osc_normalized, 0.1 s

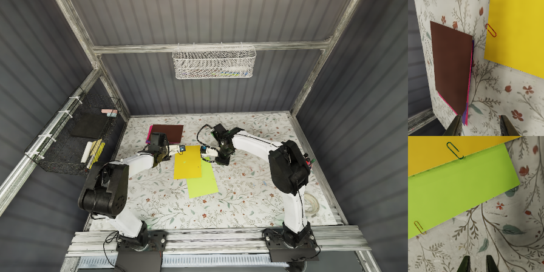R 344 -41 58, 6 20 -98, 97 -24 1, 17. L 428 247 72, 68 -1 -73, -73 -10 -68, 38. Camera -79 23 821, 62 2 -79, -1 -100 -3

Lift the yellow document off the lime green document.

[0.006, 0.036, 0.000, 0.004, -0.003, 0.056, 0.64, 0.019, 0.054, -0.001, 0.010, -0.037, -0.004, 0.12]
